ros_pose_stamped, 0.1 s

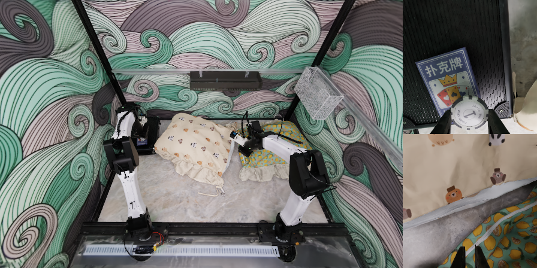R 403 -169 90, 37 28 -89, 79 -60 14, 12. L 476 405 116, 19 1 -98, -6 -100 -2, 39. Camera -153 45 866, 66 1 -75, 1 -100 -1
right_pose: {position: {x: 0.4028, y: -0.1686, z: 0.0902}, orientation: {x: -0.862, y: -0.446, z: -0.236, w: 0.039}}
right_gripper: {position: 0.0122}
left_pose: {position: {x: 0.4760, y: 0.4050, z: 0.1155}, orientation: {x: -0.995, y: 0.033, z: -0.097, w: 0.007}}
left_gripper: {position: 0.0387}

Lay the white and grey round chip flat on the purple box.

right_pose: {position: {x: 0.3941, y: -0.1463, z: 0.0850}, orientation: {x: -0.837, y: -0.503, z: -0.200, w: 0.085}}
right_gripper: {position: 0.0019}
left_pose: {position: {x: 0.4944, y: 0.4230, z: 0.1075}, orientation: {x: -0.994, y: 0.054, z: -0.091, w: -0.010}}
left_gripper: {position: 0.0284}
